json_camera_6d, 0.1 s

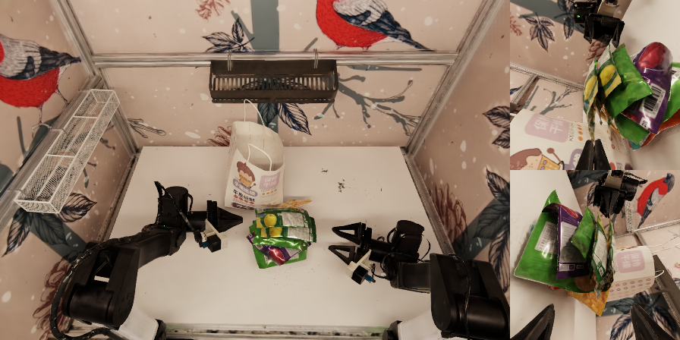R 229 200 841, -94 -19 30, -1 -83 -56, 72. L -48 143 845, 98 -1 19, -8 90 42, 3. Camera 909, -2 -64 -77
{"right": {"position": [0.229, 0.200, 0.841], "rotation": [-0.354, 0.529, -0.771, -0.007, -0.826, -0.564], "gripper": 0.072}, "left": {"position": [-0.048, 0.143, 0.845], "rotation": [0.179, 0.429, -0.886, -0.078, 0.903, 0.422], "gripper": 0.003}}

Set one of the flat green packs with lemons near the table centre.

{"right": {"position": [0.228, 0.196, 0.838], "rotation": [-0.355, 0.551, -0.755, -0.006, -0.809, -0.588], "gripper": 0.072}, "left": {"position": [-0.048, 0.143, 0.845], "rotation": [0.179, 0.429, -0.885, -0.078, 0.903, 0.422], "gripper": 0.003}}
